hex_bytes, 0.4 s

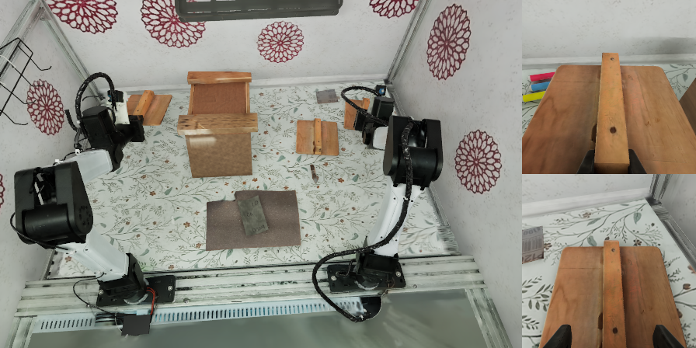R 357 795 730, 16 51 84, 98 0 -19, 56. L -394 702 640, 8 41 91, 100 -4 -7, 19. Camera 861, -2 85 53, 100 2 0

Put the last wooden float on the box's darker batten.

7FC80080080080080065D5817B3936A05814773FFF
